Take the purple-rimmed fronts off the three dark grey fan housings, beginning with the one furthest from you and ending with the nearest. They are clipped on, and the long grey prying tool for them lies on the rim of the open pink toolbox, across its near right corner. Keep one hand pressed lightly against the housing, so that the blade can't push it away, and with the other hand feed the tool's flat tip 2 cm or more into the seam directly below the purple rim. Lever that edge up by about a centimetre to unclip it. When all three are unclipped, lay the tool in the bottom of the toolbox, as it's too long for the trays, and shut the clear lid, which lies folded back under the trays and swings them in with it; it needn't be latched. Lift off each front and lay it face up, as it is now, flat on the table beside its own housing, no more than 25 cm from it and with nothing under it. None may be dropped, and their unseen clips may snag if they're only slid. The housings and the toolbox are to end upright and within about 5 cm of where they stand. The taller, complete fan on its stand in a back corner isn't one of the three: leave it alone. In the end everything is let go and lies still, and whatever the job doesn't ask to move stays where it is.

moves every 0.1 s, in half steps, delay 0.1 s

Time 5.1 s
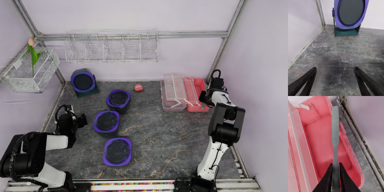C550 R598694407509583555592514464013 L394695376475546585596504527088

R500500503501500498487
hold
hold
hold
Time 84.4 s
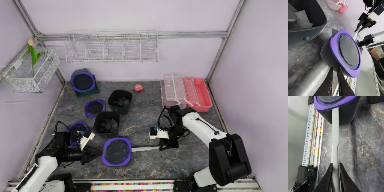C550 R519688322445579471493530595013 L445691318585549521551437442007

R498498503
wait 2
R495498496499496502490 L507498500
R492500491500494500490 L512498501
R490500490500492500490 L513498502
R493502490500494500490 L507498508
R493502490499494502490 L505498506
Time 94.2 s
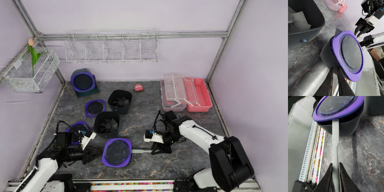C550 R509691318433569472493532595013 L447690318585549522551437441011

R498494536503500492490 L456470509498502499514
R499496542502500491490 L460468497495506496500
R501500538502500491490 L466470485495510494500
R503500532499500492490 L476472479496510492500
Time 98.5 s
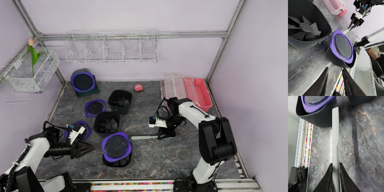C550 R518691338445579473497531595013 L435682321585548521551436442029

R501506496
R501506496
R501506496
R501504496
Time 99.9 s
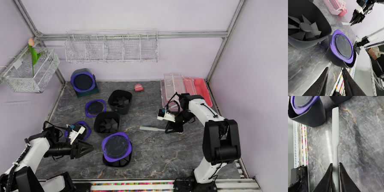C550 R530686347442581487518528594013 L435682321585548521551437442029

R554442538504536495490
R554448541504536495490
R558448546505538494490
R555452549506536495490
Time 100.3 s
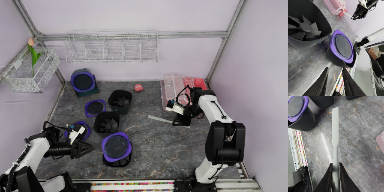C550 R540679355443582499536526590013 L435682321585548521551437442029

R559458555506536495490
R561464556504538495490
R558470556504536495490
R561474561504538495490
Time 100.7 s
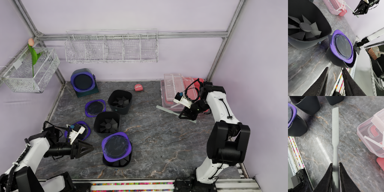C550 R549674363446583512552522583013 L435682321585548521551437442029

R563474565504538495490
R561472566506536495490
R565474569508538496490
R565476569509540494490
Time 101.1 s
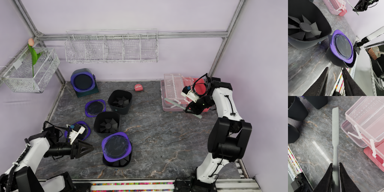C550 R559672371450584520565521573013 L435682321585548521551437442029

R562478567509538494490
R565482574509540494490
R568484579509540494490
R567486578510538493490
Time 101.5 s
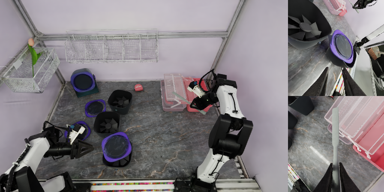C550 R567671379457585529577519561013 L435682321585548521551437442029

R571488579510540493490
R570488580512542494490
R568486579513540492490
R571488581513542492490
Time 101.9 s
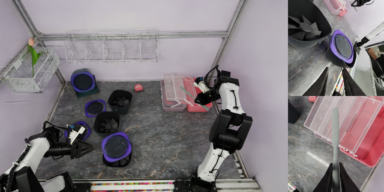C550 R576673388464586536587516546013 L435682321585548521551437442029

R573488585514544491490
R569486582514540491490
R569494585516542492490
R567500588516544492490
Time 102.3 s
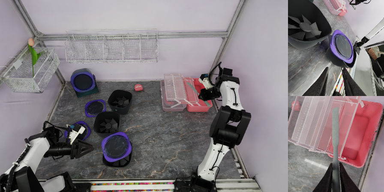C550 R584675397474587543594513531013 L435682321585548521551437442029

R562500584516542492490
R556506585517542490490
R550506583517542490490
R545504579518540489490
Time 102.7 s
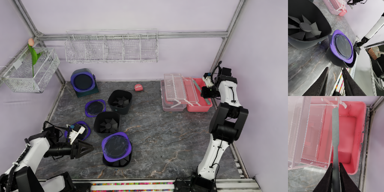C550 R592681406484587547599511513013 L435682321585548521551437442029

R534494568519530492490
R521490561519520492490
R516488555518514493490
R515490554518510493490
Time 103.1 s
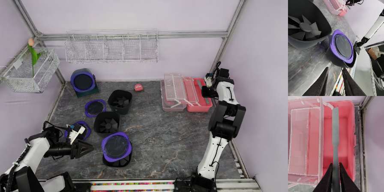C550 R596686411493587549600508501013 L435682321585548521551437442029

R513492550516508495490
R511490546516506495490
R509484544516506495490
R507484543515506494490
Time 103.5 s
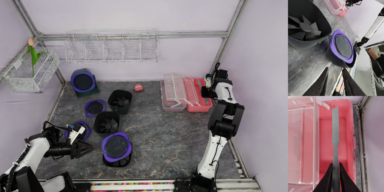C550 R597689413494586550600508498013 L435682321585548521551437442029

R507488543514506495490
R506486542514504495490
R505480539515504494490
R505472536516504495490
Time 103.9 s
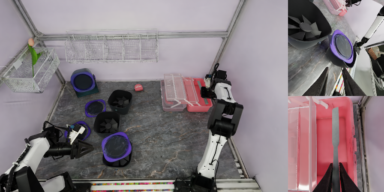C550 R597692415495587550600507497013 L435682321585548521551437442029

R505468536516504495490
R505470534515504496490
R503470532514504495490
R504474528514502495490
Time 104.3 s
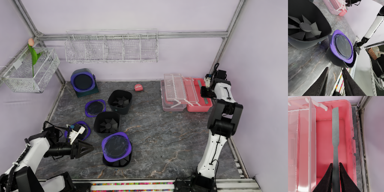C550 R598691416496586551600507497013 L435682321585548521551437442029

R503482520510502497490
R503494510
R503498502
hold
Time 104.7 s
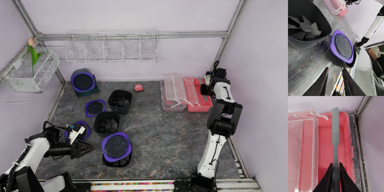C550 R598688419498583556600505496013 L435682321585548521551437442029

hold
hold
R500518497493498500490
R500536497487498500490
R499552494482498501490
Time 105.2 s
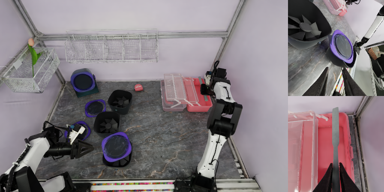C550 R598688420498583556600505496013 L435682321585548521551437442029

R496564489477498500490
R492550484482498501490
R492540484487498500490
R492532487492498501490
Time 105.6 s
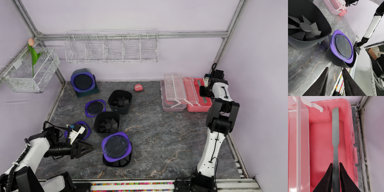C550 R599696420498587550600505495013 L435682321585548521551437442029

R494536488493498500490
R494542488494498501490
R494548485492498501490
R492548487492498501490
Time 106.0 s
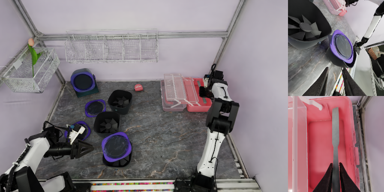C550 R599698420498587550600505494013 L435682321585548521551437442029

R494542488494498501490
R494542488494496501490
R494538488494496501490
R493530490494498501490
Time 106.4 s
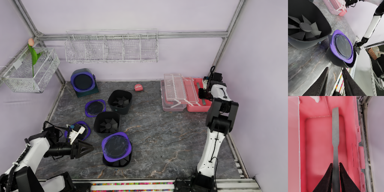C550 R599701420498587549600505494013 L435682321585548521551437442029

R494526488494498501490
R492526487493498502514
R494526485493498502512
R492526484493496502510
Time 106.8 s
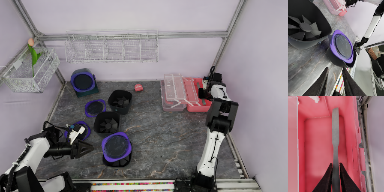C550 R599702421499587550600505494019 L435682321585548521551437442029

R492524487493498502500
R494516491
R496508495
R498504496
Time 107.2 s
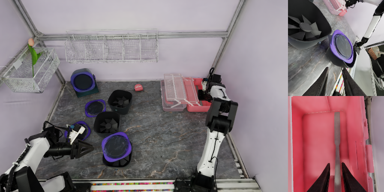C550 R598704419498588548600505495024 L435682321585548521551437442029

R498502496
hold
R498502496
hold
R500464497
R500426497
R500388483
R505356474
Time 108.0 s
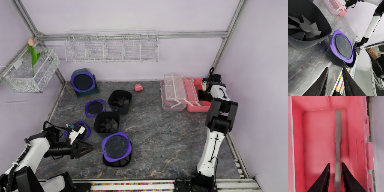C550 R598702418497589546600506495024 L435682321585548521551437442029

R502376451510492487521
R501392438518482476521
R503412427525476464511
R511430433530474457500
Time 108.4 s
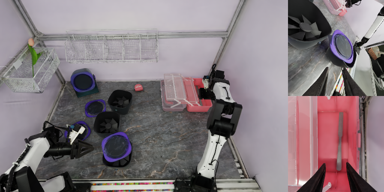C550 R595692409497589545600502502045 L435682321585548521551437442029

R517438440535472454500
R521436448537472450500
R519432454541472449500
R514432458541472449500
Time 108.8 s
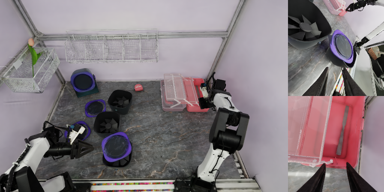C550 R593690394504586551597486517045 L435682321585548521551437442029

R503436470541472449500
R491440478541472449500
R474446491541472449500
R457452497540472450500
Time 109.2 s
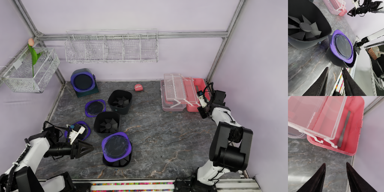C550 R590690384511578562589464529045 L435682321585548521551437442029

R445452506540472450500
R444452511542474451500
R445452513543476453500
R445452516543476453500
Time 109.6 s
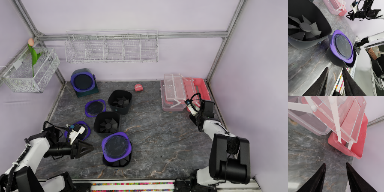C550 R578692380512569572572444541045 L435682321585548521551437442029

R444452521545478454500
R444452525545478457500
R445452533547480458500
R444456541547480458500
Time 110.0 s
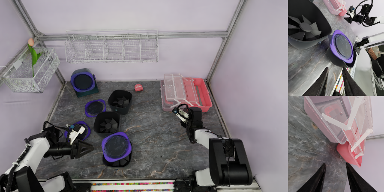C550 R565695378511558581551427546045 L435682321585548521551437442029

R442464544544480458500
R441466545543480460500
R443460545545482464500
R452454544544484468500
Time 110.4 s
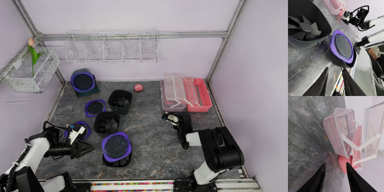C550 R554700381507548588527415544045 L435682321585548521551437442029

R461450538541488476500
R478444533536494485500
R483446530531496488500
R484452525527498490500
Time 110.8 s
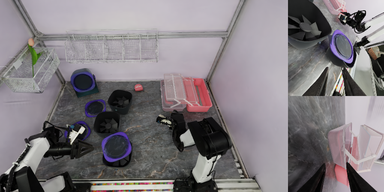C550 R547701385503538592511408537045 L435682321585548521551437442029

R482460524524498491500
R480464523523498492500
R485462524522498494500
R486458525524500495500
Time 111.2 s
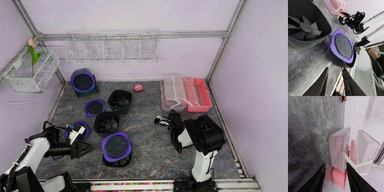C550 R543701385501534594503406534045 L435682321585548521551437442029

R485456526522500497500
R485458526522500497500
R489456524522500501500
R495456524520502503500
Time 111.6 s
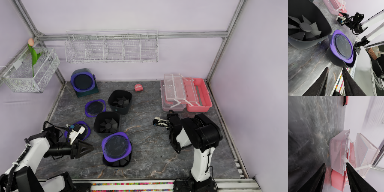C550 R541702386500532595498405532045 L435682321585548521551437442029

R499454522519504504500
R499456522516504505500
R498458519516504505500
R498460519515504506500
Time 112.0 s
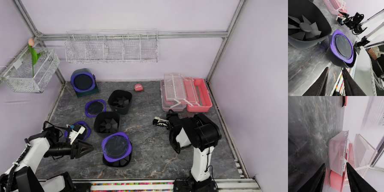C550 R541701386499530595497405530045 L435682321585548521551437442029

R500464517514504505500
R500474510509504504500
R501484506506502502500
R502490501
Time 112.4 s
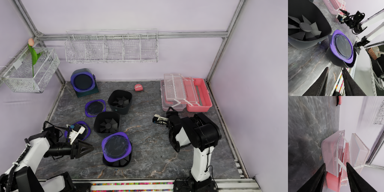C550 R541698389500525597498403525045 L435682321585548521551437442029

R500494500
R500496500
R500496500
hold
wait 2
